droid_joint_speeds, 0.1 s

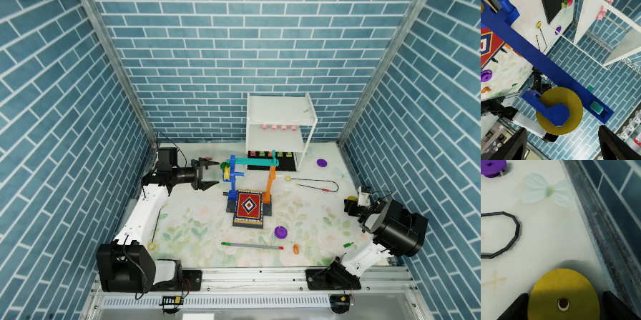R joints -43 100 29 29 -26 -21, 324 -504 13, 79 -14 -60, -18 -98 0, 71. L joints -2 77 66 -32 62 -86, 315 144 279, 30 -90 -32, 64 -5 76, 70. Camera -122 58 892, 63 -1 -78, -1 -100 0

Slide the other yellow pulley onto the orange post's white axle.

[0.00, -0.01, 0.01, 0.02, 0.01, 0.01, 0.23, 0.00, 0.00, 0.00, 0.00, 0.00, 0.00, 0.24]
